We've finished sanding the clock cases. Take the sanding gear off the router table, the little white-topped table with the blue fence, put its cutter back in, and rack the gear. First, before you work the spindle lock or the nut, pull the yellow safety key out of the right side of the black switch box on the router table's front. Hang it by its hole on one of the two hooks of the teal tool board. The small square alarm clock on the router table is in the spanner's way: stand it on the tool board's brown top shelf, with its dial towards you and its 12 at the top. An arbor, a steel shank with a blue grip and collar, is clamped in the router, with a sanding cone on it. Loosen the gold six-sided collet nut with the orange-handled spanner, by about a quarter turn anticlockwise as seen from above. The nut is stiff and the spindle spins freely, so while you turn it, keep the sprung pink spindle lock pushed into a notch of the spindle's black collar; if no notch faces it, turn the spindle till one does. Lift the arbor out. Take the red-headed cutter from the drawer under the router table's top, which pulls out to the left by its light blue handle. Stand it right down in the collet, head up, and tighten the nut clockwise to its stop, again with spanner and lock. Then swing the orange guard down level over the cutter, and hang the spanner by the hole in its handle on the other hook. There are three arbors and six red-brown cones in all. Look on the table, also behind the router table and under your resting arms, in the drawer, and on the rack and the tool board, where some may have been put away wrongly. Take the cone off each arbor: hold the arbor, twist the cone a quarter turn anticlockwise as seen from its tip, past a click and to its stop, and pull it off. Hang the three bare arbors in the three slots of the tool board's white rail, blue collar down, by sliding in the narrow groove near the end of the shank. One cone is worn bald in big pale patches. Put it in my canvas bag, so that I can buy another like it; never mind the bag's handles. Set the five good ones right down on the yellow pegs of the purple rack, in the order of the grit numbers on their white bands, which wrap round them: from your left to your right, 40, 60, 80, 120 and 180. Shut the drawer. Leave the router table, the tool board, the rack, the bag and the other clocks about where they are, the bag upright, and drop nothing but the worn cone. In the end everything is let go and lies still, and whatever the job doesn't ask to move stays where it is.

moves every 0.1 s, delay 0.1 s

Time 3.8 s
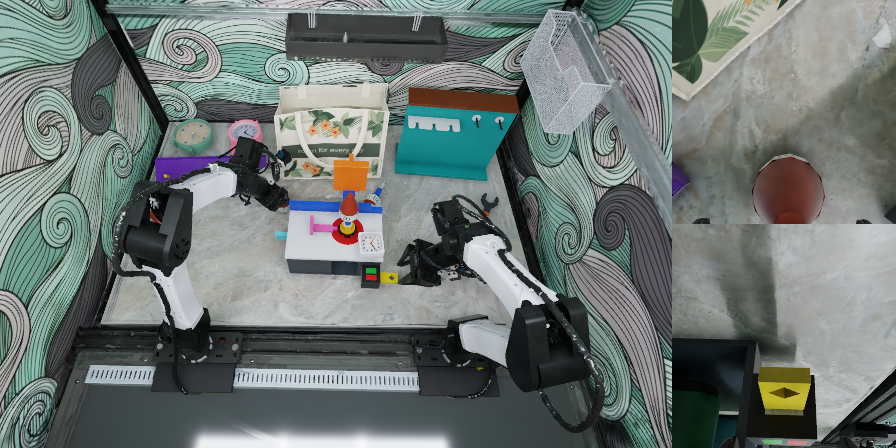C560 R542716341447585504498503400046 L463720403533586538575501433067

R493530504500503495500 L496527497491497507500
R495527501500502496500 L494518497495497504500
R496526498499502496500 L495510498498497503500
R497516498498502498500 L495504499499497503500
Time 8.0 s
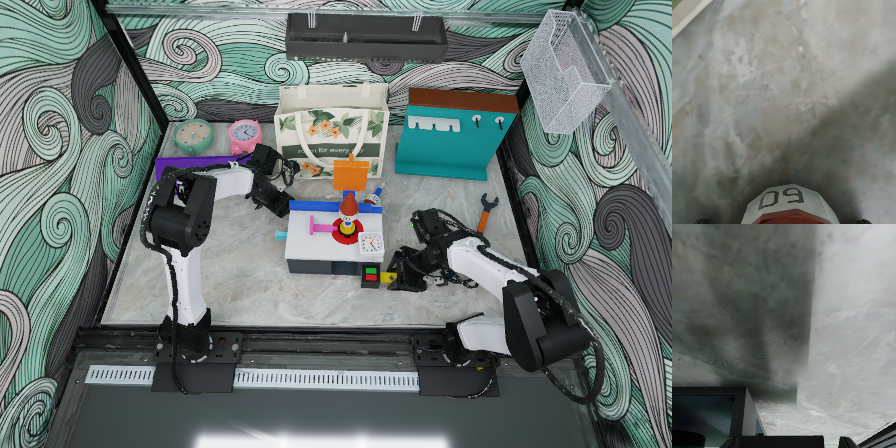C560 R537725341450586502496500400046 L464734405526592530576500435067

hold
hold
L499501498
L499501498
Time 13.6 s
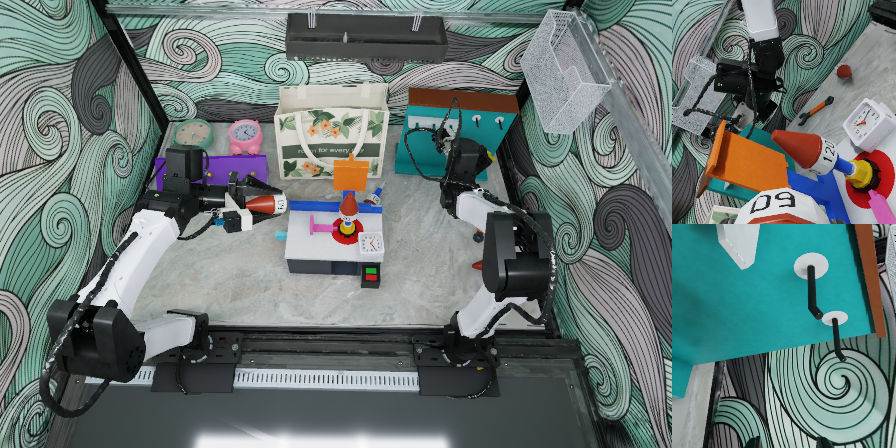C560 R597686416557526578543409499026 L474660356599516504489583445045

R503490504505501500490 L501495494503502498490
R502495502503501500490 L500498497
R501498501
L500504501
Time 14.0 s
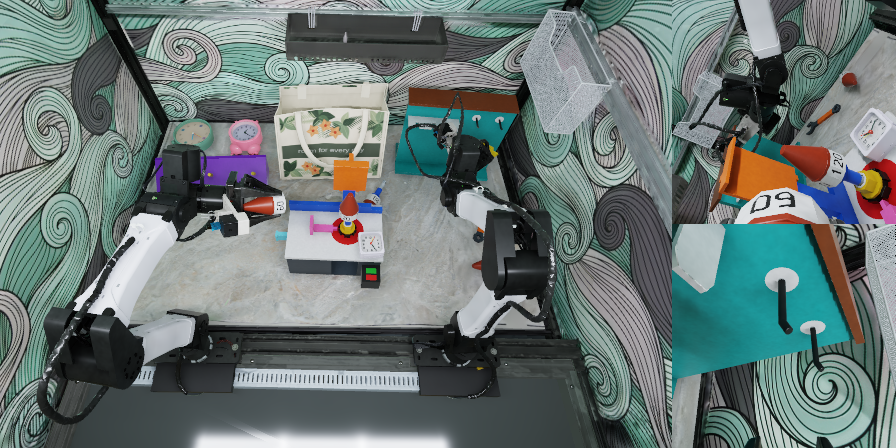C560 R598682417558522579542409494026 L474657354599513502489586450045

L500504502
L500503502
L500501502
L500501502
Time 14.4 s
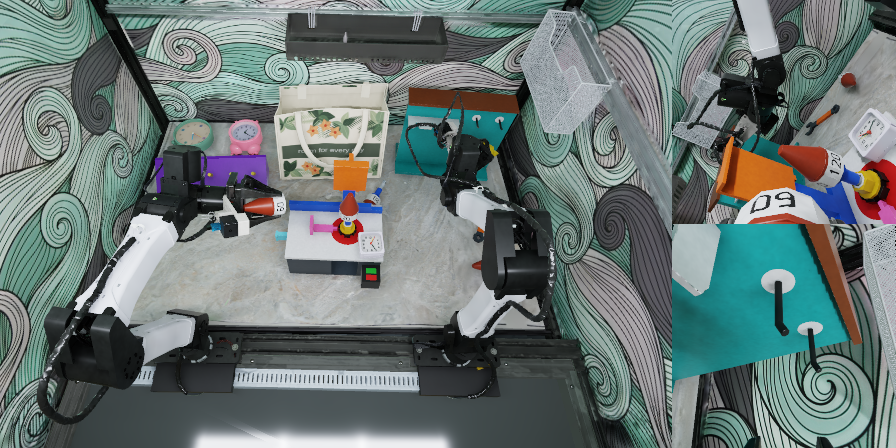C560 R598682417558521579542409493026 L474658354599513502489586450045

hold
hold
hold
hold
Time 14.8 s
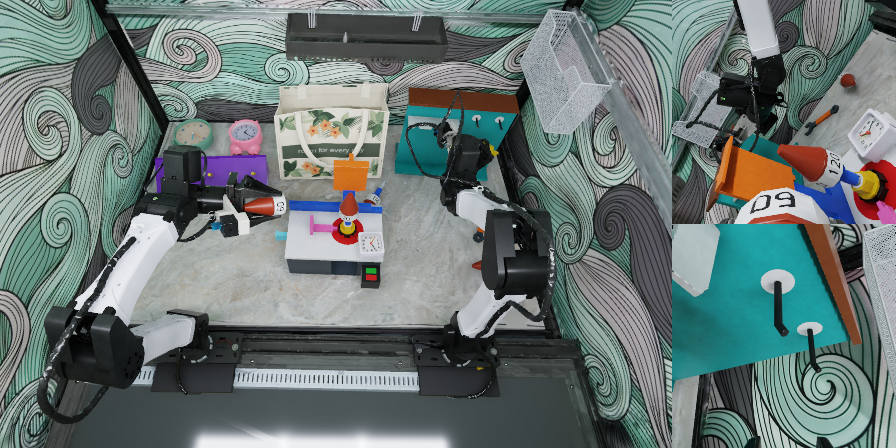C560 R598682417558521579542409493026 L474658354599513502489585449045

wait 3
R500501506500498501490 L491506511498491502490
R500501512500495501490 L483513523495482504490
R501500517500494501490 L469523534491470504490
R501500519500493500490 L458528540490461504490
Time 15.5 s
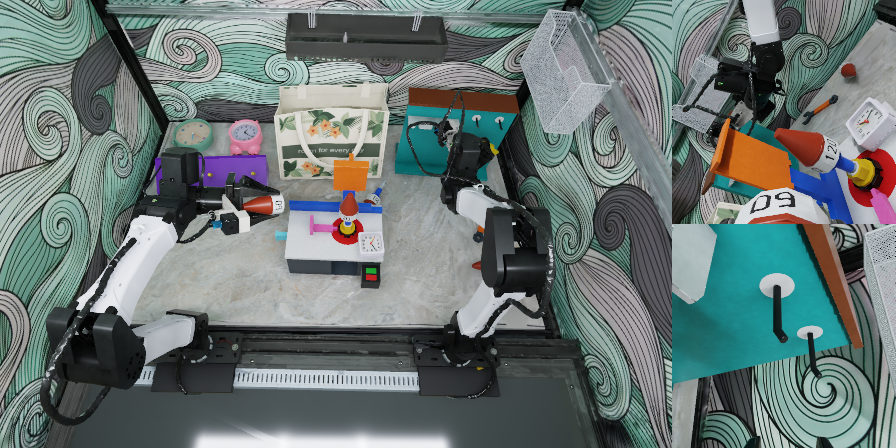C560 R599682419558521579542410493026 L471661357598516510492582444045

R499500520499493500490 L448531544489454501490
R499502520498493500490 L443531547488451498490
R499502518498494500490 L439532548487449493490
R499504515497495499490 L436530548488449490490
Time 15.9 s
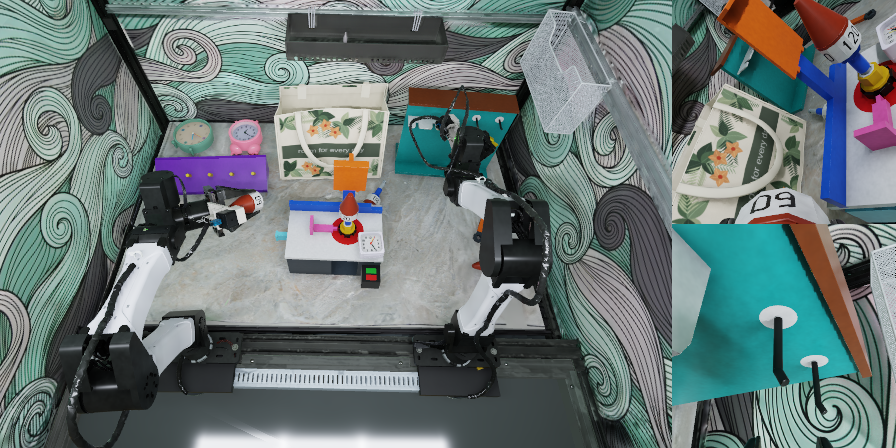C560 R600682425554522581544410495026 L456675367585522548519572433045

R498502511498495499490 L432529547488448486490
R498500509499495499490 L429528546489448483490
R499498507500496499490 L427526544491447480490
R499497507501496499490 L425524541493447478490
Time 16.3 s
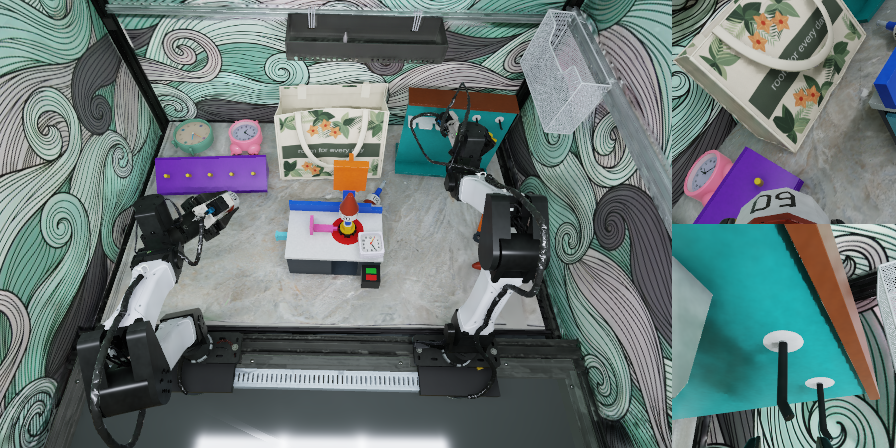C560 R600682429552522583544410497026 L437690377556527579559553440045

R499498507501497498490 L423522538496446476490
R499498506501497498490 L420519535499445475490
R499496505501497499490 L425509537505447475490
R499495504 L430501539509450476490
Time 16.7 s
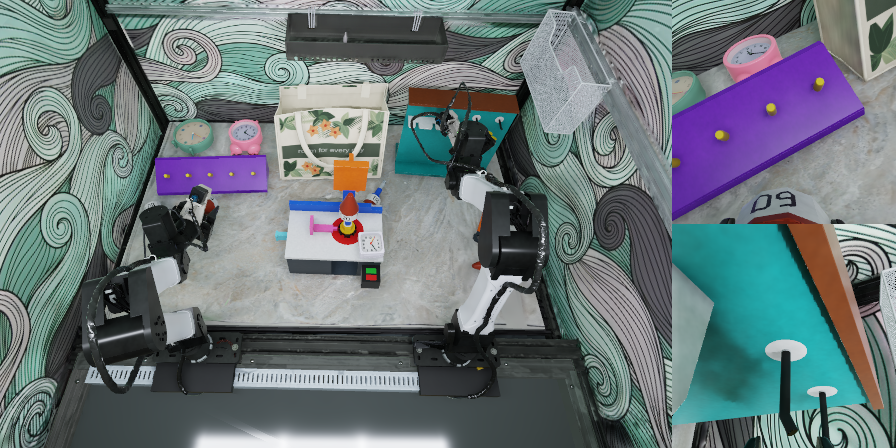C560 R600683430551523583543410498026 L418708386519536591592526471045

R499495503 L442496536513457480490
R499496502 L451491534515463483490
R499497502 L467484529516474489490
R499497501 L477483523514482493490
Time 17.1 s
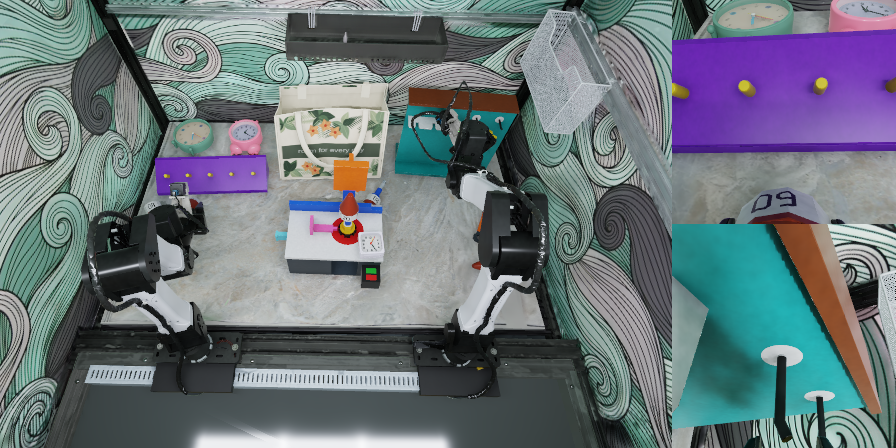C560 R600682431550522584543410498026 L403718394489539592599505510045

R499497501 L485479516513489498490
R499497501 L489478512511493501490
L492479509509495502490
L494481508508496502490
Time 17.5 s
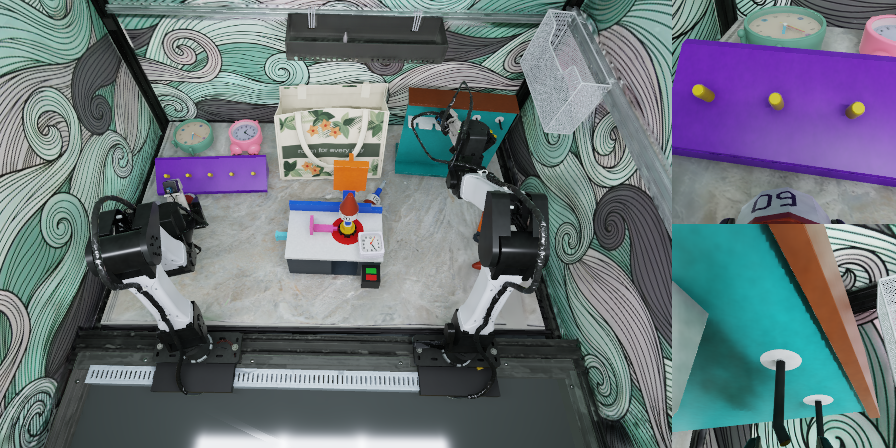C560 R600682431549522584543410498026 L400718397482535592598499520045

L494482507508497503490
L495483507507497503490
L495485506506498503490
L497491504504498502490
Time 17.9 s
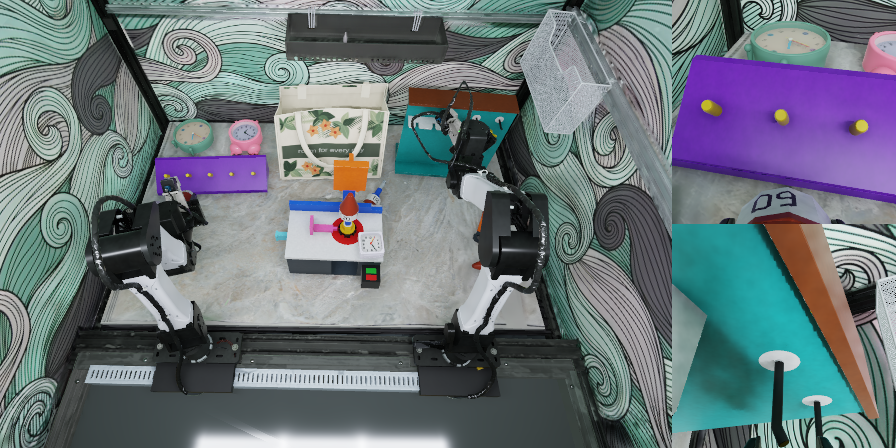C560 R600682431549522585543410498026 L399715398480531593598499522045

L498496502
hold
hold
L501502499
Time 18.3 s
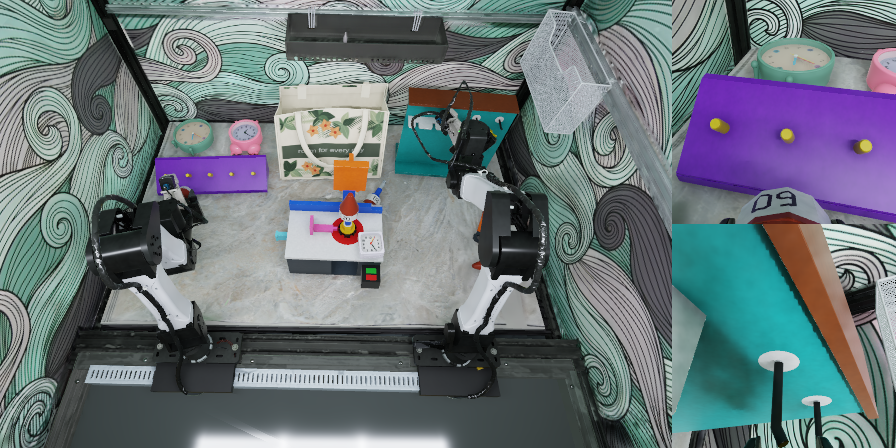C560 R600682431549521585543410498026 L398713399478527594597500523045

L501502499
L501502499
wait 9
R499500501500498500490
R498500503500495501490
R498500504500493502490
R498500504500492502490
R499501504500491503490
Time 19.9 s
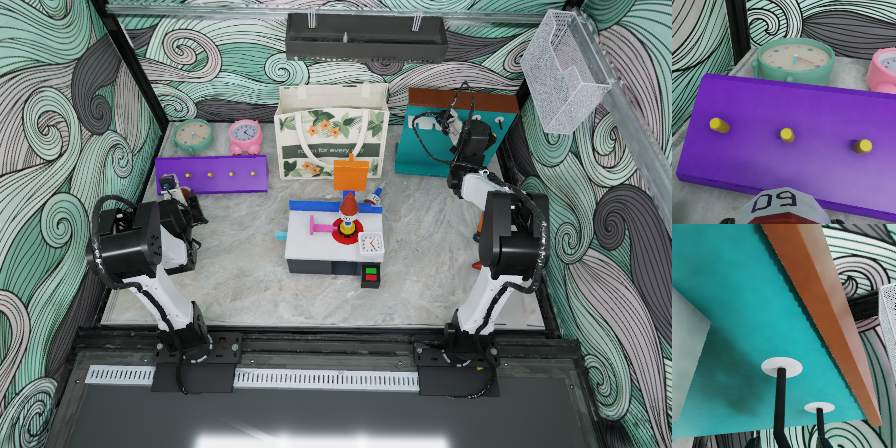C560 R599682432545522586544410500026 L399713399478527594597500523045

R498501505501490503490
R498503505500491503490
R498504506499492502490
R497504505499494502490
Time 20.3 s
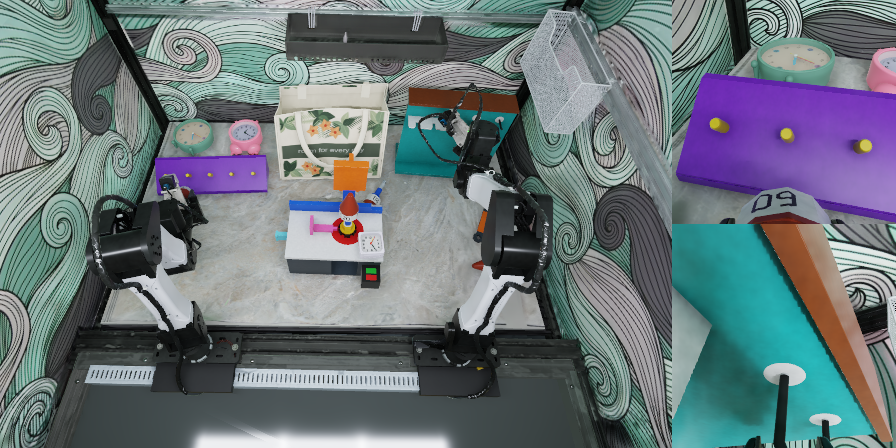C560 R600682433538523589546411503026 L399713399478527594597500523045

R498506506498496501490
R499511507497498501490
R499512508496499501490
R500511509497499500490
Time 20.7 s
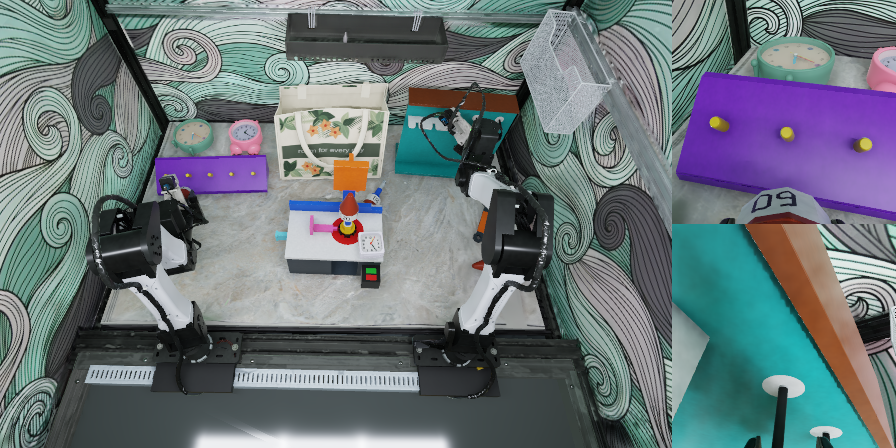C560 R600682435535523591547412504026 L399714398478528593597500523045

R500511508497499500490
R500511508
R500508506499499500490
R500504504500500500490
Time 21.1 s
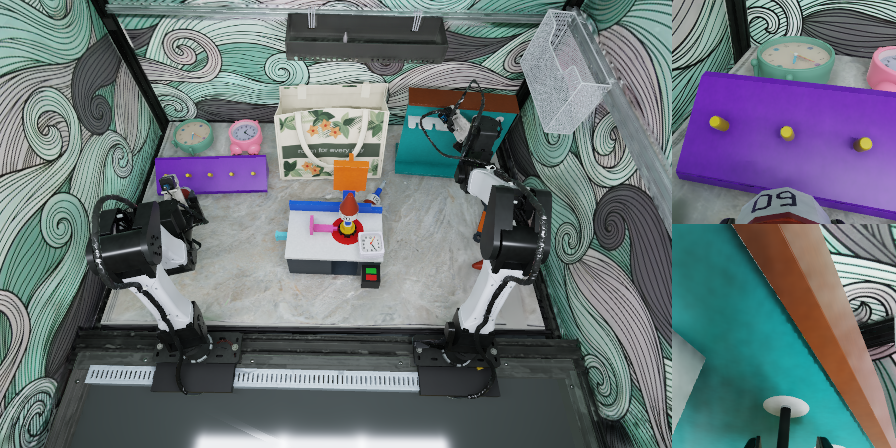C560 R600682437535523591547412504026 L399714398478528593597500523045

R500504502
R500503502
R500504502
R500504502
R500505501
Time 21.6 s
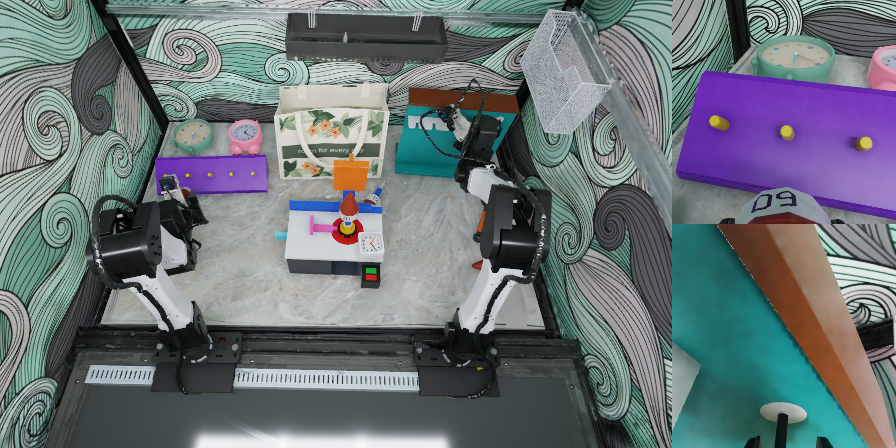C560 R600682438535523591547412504026 L399714398478528593597500523045

R501505501
R501505501
R500503501
hold
hold
